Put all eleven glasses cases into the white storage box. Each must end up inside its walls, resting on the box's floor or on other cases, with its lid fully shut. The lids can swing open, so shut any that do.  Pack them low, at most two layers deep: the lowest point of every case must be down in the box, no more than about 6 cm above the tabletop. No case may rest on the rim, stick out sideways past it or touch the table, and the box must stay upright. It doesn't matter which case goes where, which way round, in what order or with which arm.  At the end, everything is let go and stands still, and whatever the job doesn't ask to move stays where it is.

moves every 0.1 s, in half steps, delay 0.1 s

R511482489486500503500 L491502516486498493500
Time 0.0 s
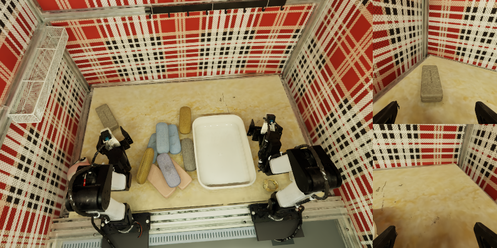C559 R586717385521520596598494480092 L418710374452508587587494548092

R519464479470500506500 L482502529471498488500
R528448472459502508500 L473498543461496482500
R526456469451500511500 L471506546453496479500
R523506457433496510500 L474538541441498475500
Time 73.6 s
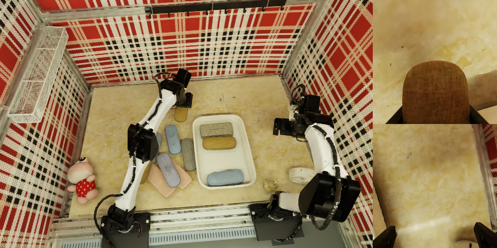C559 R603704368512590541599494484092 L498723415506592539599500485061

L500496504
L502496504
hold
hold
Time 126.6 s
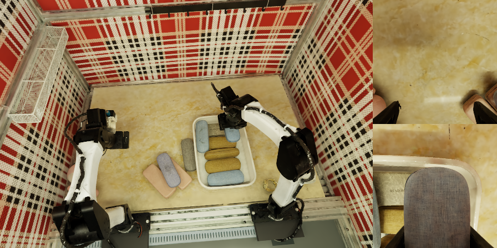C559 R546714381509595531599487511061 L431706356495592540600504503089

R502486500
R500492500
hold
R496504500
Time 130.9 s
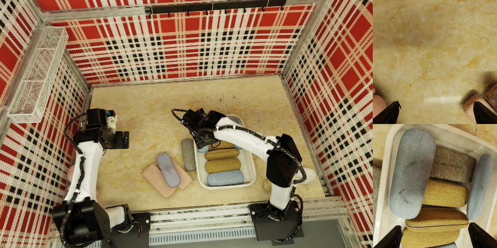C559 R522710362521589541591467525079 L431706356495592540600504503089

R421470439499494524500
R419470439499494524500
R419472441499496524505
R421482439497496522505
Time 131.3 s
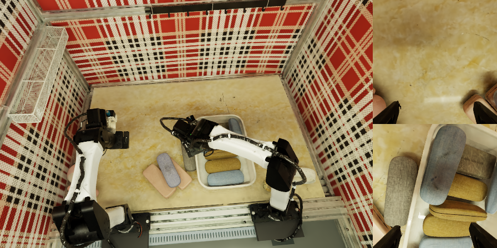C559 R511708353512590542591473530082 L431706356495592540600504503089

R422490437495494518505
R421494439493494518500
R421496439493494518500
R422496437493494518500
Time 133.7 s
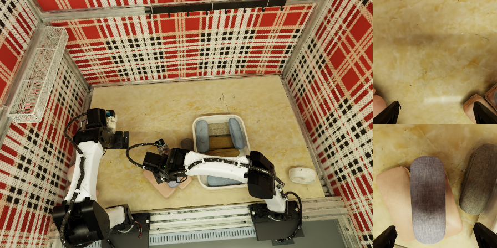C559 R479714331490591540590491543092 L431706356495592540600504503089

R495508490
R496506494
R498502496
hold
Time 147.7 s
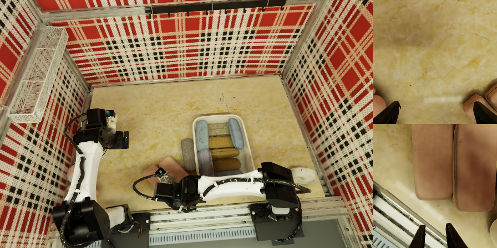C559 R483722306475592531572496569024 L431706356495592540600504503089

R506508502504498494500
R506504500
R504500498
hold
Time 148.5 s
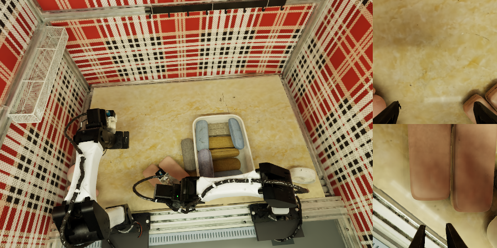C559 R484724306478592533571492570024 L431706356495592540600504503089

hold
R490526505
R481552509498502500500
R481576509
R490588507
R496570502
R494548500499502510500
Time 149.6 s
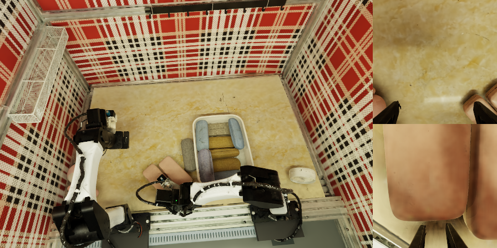C559 R483741307481593533570489570024 L431706356495592540600504503089

R425488524498502508500
R429490522498500506500
R439490520
R447488517
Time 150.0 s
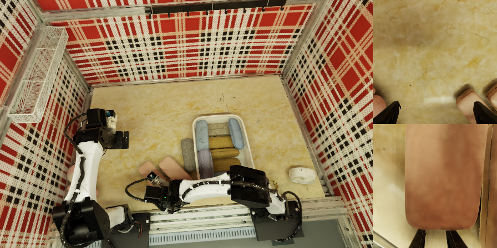C559 R472740309478592533571491570024 L431706356495592540600504503089

R467464510
R488438505
R511428515498502502511
R527422526498502502511
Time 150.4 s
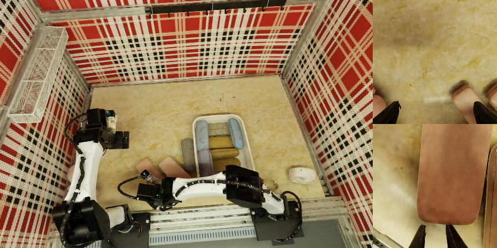C559 R467737310479592533571491570026 L431706356495592540600504503089

R541430546498502504526
R550436563498502506520
R554456565498502506530
R547470555496500506520
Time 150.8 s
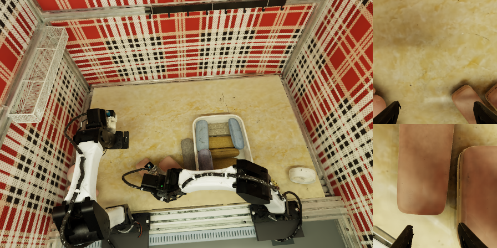C559 R474730317481592534572489569058 L431706356495592540600504503089

R532474540496498508511
R509472521497496510500
R501468518497496512520
R501468518497496514520
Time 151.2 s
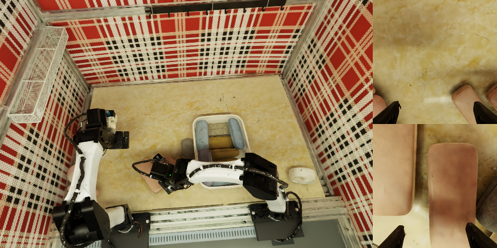C559 R481730324484593534572488568077 L431706356495592540600504503089

R505470520497498514511
R507468520497500512500
R501468518497500514500
R499470514497498512500
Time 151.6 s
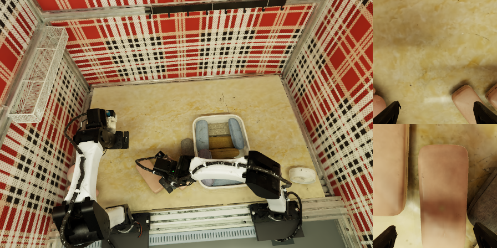C559 R483729327484593533572488569092 L431706356495592540600504503089

R503472516497498512500
R501472516499498512500
R499472512499500512500
R494472506499500514500
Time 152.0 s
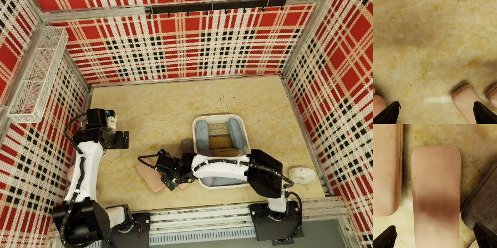C559 R485729329484593533572488569092 L431706356495592540600504503089

R490472503499500514500
R490472503499500512500
R490472503499500512500
R490472503497500512500
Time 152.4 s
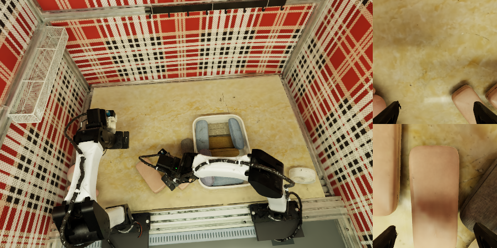C559 R485729329483593533572489569092 L431706356495592540600504503089

R490474503499500512500
R492482504500500508500
R496494502
R500504500
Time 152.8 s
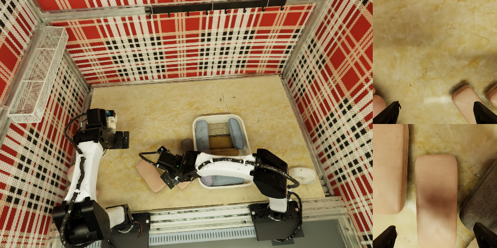C559 R484725329478592533572493569092 L431706356495592540600504503089

R500506500
R502506500
R502506500
R502506500
R502504500
R502504500
R502504500
R502504500
R502504500
R483512519500500500496
R466518538
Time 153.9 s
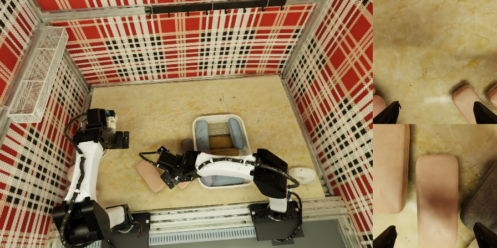C559 R484725329478592532572493569091 L431706356495592540600504503089

R453534547498502500493
R447544549500502500495
R462538528
R473530512
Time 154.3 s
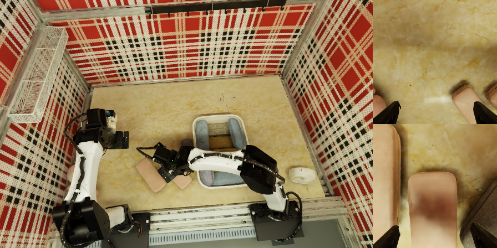C559 R480731336480592532573492568084 L431706356495592540600504503089

R480528503
R482534503
R490548499
R500558494
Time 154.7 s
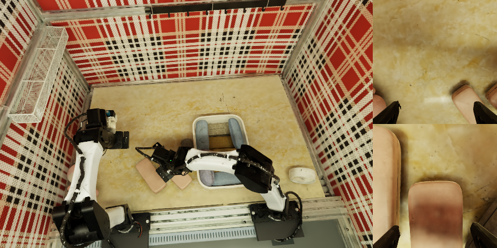C559 R477734338478592533573493568084 L431706356495592540600504503089

R500546494498498500494
R496528496498498500494
R490514499
R492512500
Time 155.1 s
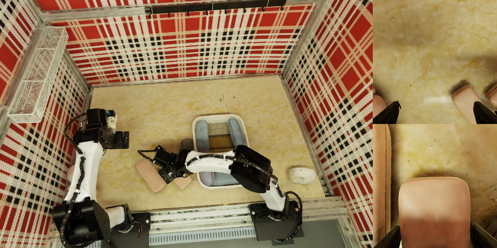C559 R479739337479592533573492568079 L431706356495592540600504503089

R494512500
R494512500
R496510500498500500494
R496504500500500500494
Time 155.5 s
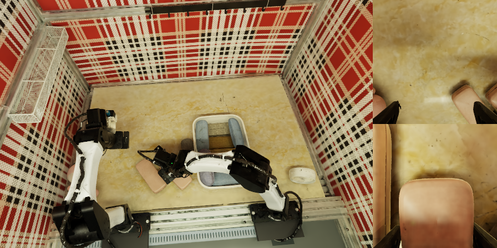C559 R478740337479592532573493568078 L431706356495592540600504503089

R494496500
R494494502
R494496502
R494494502
R496492502500500502460
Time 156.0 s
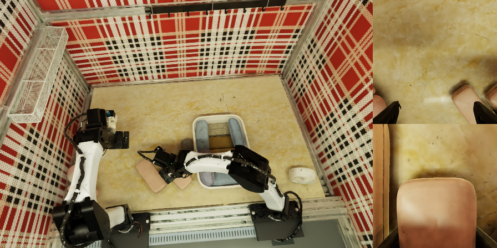C559 R478741337479592532573493568074 L431706356495592540600504503089

R498492500500500502460
R498464500500500500460
R500436500500500500460
R496408500500500502460
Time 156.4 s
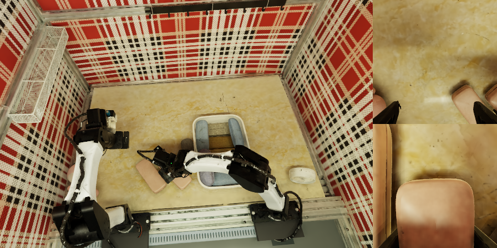C559 R477739337479592532573493568071 L431706356495592540600504503089

R498392496
R500382494
R502372492
R510398493
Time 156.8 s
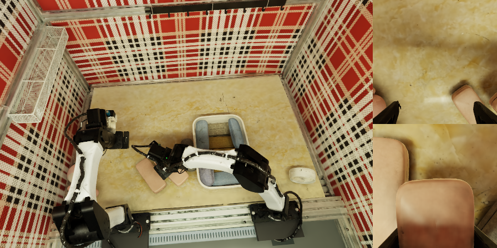C559 R474728338478592532573493569071 L431706356495592540600504503089

R519432491
R527462490
R523472489
R514470493
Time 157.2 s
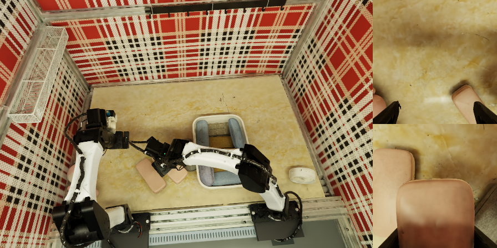C559 R474721338479592532572493569071 L431706356495592540600504503089

R510468495
R508468494
R504474496
R502486498
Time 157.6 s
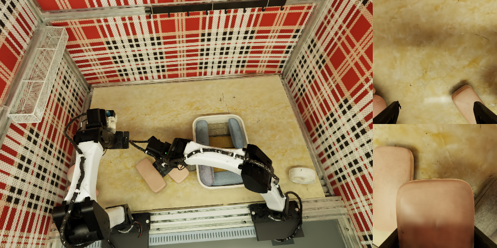C559 R475718338479592532572493569071 L431706356495592540600504503089

hold
R500508498
R500510500
R500510500
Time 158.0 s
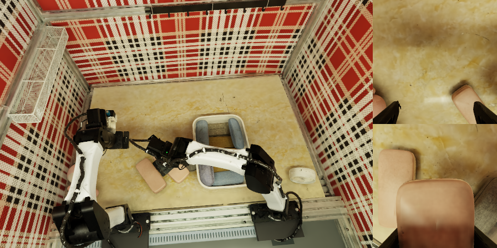C559 R475716337477592532573494568071 L431706356495592540600504503089

R502510502
R502508502
R502508502
R502508502
R500508502
R500508502
R523498517498508496490
R544490533496514494490
R564480544496520494490
R575468554494524494490
R579456553494526498490
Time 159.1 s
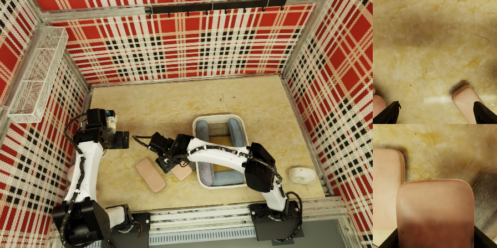C559 R480717342483593532576492564071 L431706356495592540600504503089

R575446548496524500490
R574446544496524502490
R576452542494524500490
R578462543494524498490
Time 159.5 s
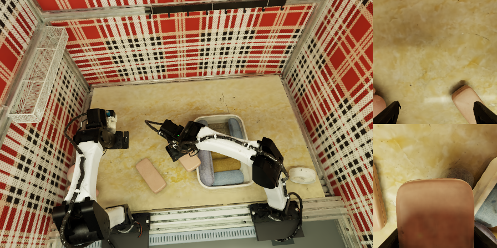C559 R491712351489594532584492553071 L431706356495592540600504503089

R578466543492524498490
R578468541492524500490
R576466540492524502490
R574468540492524504490
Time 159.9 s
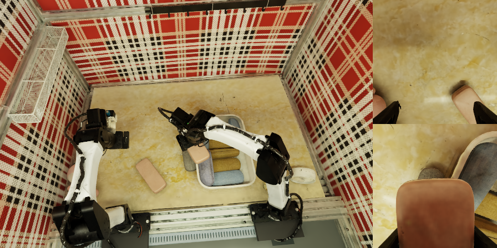C559 R503711360497595530591490541071 L431706356495592540600504503089

R572472540492524504490
R570474540492524504490
R570474540494522504490
R568474542494522506490
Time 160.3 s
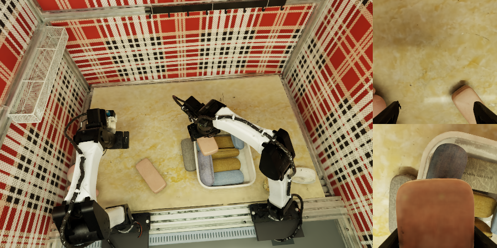C559 R515710369502596527595490529071 L431706356495592540600504503089

R566474542494522506490
R541474526496514508490
R535480524496512506490
R531488520496510506490
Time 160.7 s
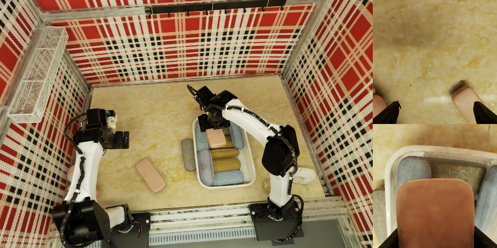C559 R526709376505597525598490516071 L431706356495592540600504503089

R531490522496510506490
R525490519496510506490
R519498515496506504490
R510506509496504504490
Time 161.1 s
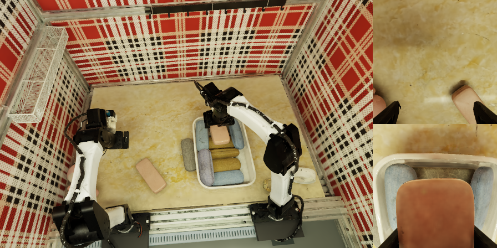C559 R531709380506597524599491511071 L431706356495592540600504503089

R506512506496502504490
R508516506494504504490
R510520507494504504490
R510524507494504502490
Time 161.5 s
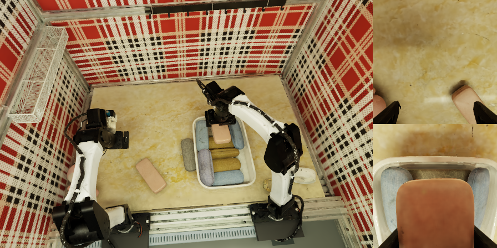C559 R533709381506597523599492509071 L431706356495592540600504503089

R510528507494502502490
R506526504494502502490
R504522504494500502490
R500516502494500504490
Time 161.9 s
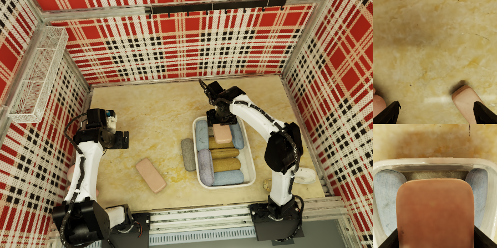C559 R534711382507597523599492507071 L431706356495592540600504503089

R498514500494500504490
R498512500494500502490
R498512500
R500510500
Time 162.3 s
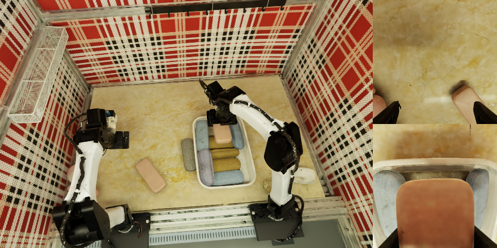C559 R534712382506597522599492507071 L431706356495592540600504503089

hold
hold
R498496500
R498496500
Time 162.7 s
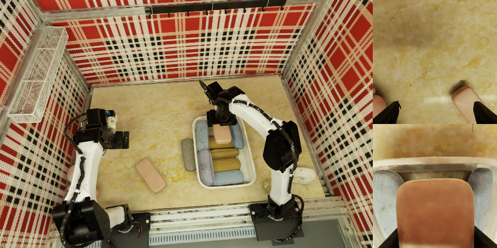C559 R534714382506598520600492506071 L431706356495592540600504503089

R498496500
R498496502
R498496502
R498496502
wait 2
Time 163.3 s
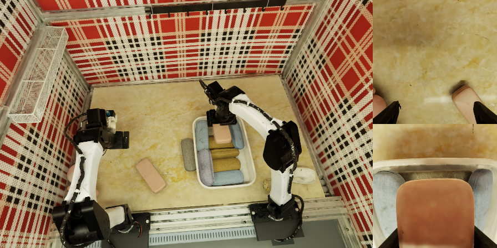C559 R534713382506598520600493507071 L431706356495592540600504503089

hold
R496520504
R490540507
R492560504
R496576500
R500570494
R498556496
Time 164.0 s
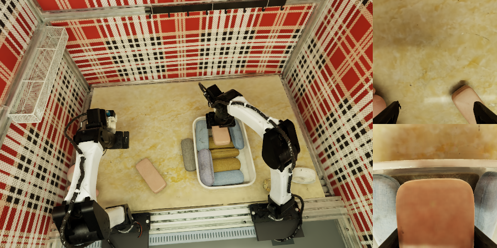C559 R534720383506598519599492507071 L431706356495592540600504503089

R498536504504500502490
R499528510506500502490
R501522512
R503520512
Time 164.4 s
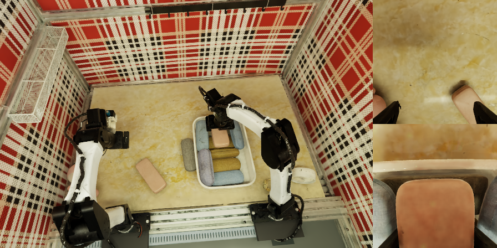C559 R534725383506598521600493507071 L431706356495592540600504503089

R504518506502500500514
R506518502500500500508
R506516500500500498507
R506516496
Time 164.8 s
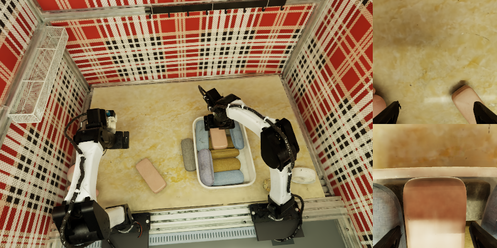C559 R533725385504597523600494507080 L431706356495592540600504503089

R508516494
R508518494
R508514494
R506482496
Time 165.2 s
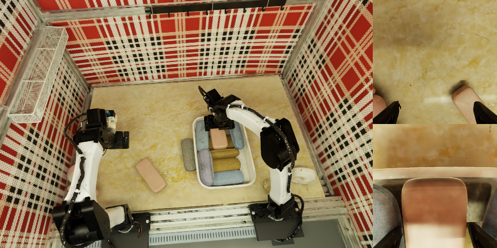C559 R533726384505597522600493507079 L431706356495592540600504503089

R504450498
R496426492
R489408485504502498500
R478414465504502494490
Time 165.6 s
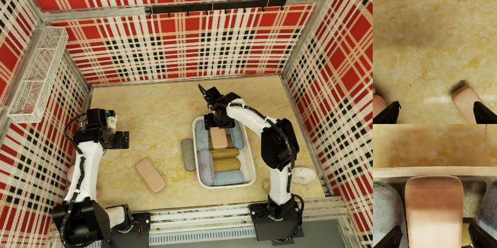C559 R533722385505597523600493507079 L431706356495592540600504503089

R471422444504502492490
R460430430509502490486
R460434430511504491491
R460440432513506491488
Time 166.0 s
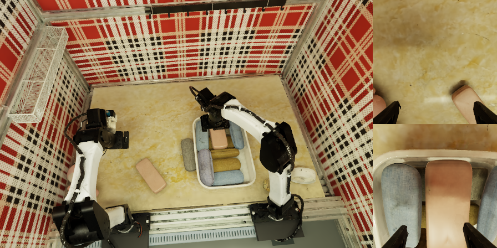C559 R526716378509597523599489510064 L431706356495592540600504503089

R462448436514508493492
R462454436516508493487
R462458436516510493491
R464460436517510491488
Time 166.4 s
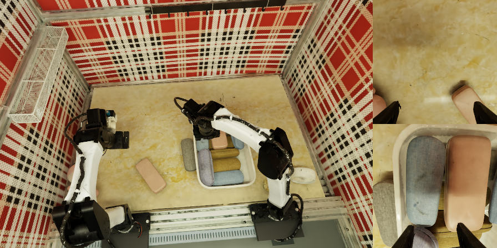C559 R517713367513595527598483511048 L431706356495592540600504503089

R466462438517510491492
R463468440517510491488
R463478440515510491492
R465492440513508487491
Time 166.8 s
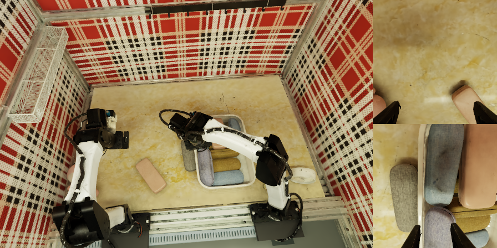C559 R509710356516593534597479510034 L431706356495592540600504503089

R465502440511508485494
R467508442511508485494
R467508442513508487500
R471512444513508487500
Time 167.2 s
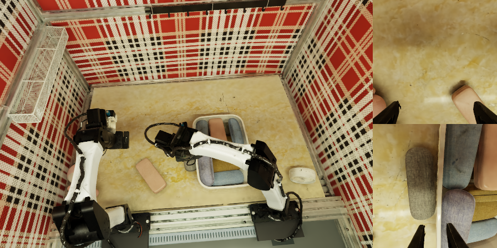C559 R500712345521590537596474510025 L431706356495592540600504503089

R471516446513508487500
R486508465511508489500
R490508469511508489500
R494504474511506491500
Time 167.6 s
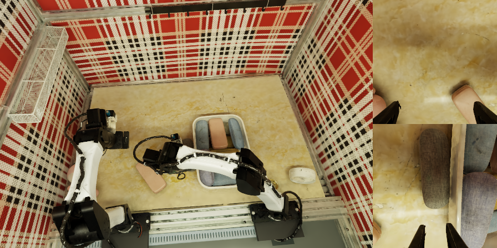C559 R494717336524588540595470509024 L431706356495592540600504503089

R490504473513506491500
R495502478511504491500
R501506484509504490500
R510506495506504492500
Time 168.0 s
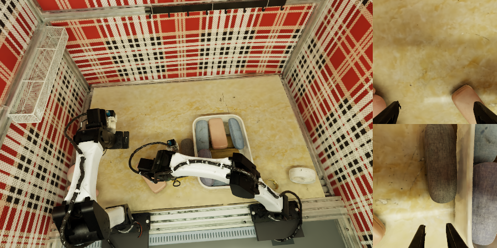C559 R490720332526587542594468508024 L431706356495592540600504503089

R512508499506504492500
R512510499506502492500
R512516499506502492500
R512520499506502492500
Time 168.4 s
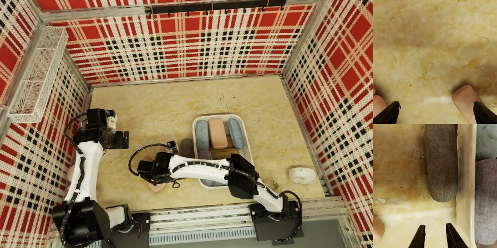C559 R491721332527586543594467507024 L431706356495592540600504503089

R510520497506502494500
R508516496506500494500
R506508496506500494500
R504502498506500496500
